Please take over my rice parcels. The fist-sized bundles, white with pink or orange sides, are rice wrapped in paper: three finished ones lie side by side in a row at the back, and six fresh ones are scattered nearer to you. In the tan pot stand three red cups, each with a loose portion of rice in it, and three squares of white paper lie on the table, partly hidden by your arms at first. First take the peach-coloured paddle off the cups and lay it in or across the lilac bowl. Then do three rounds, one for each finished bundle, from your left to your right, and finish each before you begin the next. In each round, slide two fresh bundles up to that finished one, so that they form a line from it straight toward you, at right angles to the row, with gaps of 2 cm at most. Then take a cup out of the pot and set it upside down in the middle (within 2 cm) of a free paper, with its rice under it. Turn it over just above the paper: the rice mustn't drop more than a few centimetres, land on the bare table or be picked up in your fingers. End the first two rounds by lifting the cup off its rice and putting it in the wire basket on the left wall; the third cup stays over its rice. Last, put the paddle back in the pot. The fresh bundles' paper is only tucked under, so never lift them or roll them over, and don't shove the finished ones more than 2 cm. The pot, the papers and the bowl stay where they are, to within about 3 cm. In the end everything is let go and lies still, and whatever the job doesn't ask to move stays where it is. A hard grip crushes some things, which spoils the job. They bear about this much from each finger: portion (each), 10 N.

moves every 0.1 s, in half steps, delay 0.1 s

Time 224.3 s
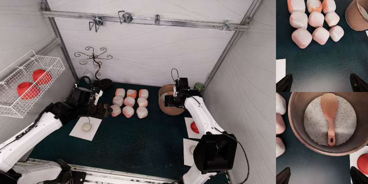C546 R562654375505586551600500490094 L458647356547571553588464469094

R499462494514504498500
R497464492514504498500
R494464487514504500500
R494464487514502500500
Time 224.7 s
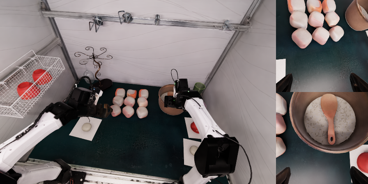C546 R561653373506585552599500490094 L458647356547571553588464469094

R499464492514502500500
R502464500514502498500
R502468502512502499500
R502470502512502499500
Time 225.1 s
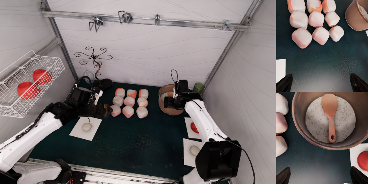C546 R561652372506585553599500489094 L458647356547571553588464469094

R500470502512502499500
R500472502510502499500
R500480502506502499500
R502492502
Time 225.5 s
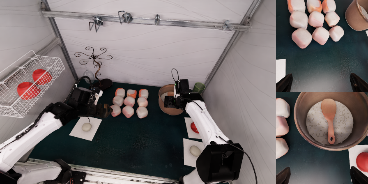C546 R561649372507582557599500489094 L458647356547571553588464469094

R502498504
R500498504
R500498502
R500498502
R500498502
R500498502
hold
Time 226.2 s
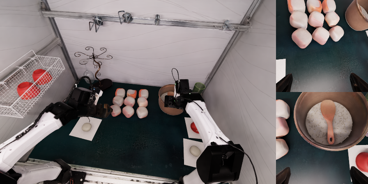C546 R561649372507582557599500488094 L458647356547571553588464469094

hold
hold
hold
hold
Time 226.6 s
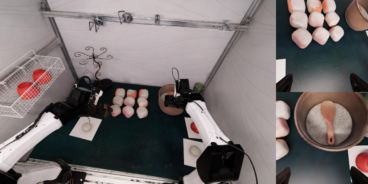C546 R561648372507582557599500488094 L458647356547571553588464469094

hold
hold
hold
hold
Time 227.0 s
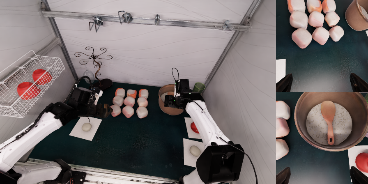C546 R561648373507582557599500488094 L458647356547571553588464469094

hold
hold
hold
hold
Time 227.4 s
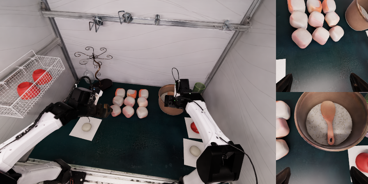C546 R561648373507582557599500488094 L458647356547571553588464469094

hold
hold
hold
hold
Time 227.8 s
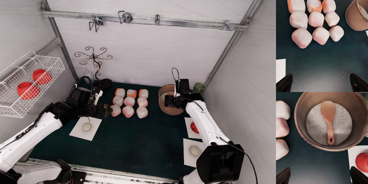C546 R561648373507582557599500488094 L458647356547571553588464469094

done
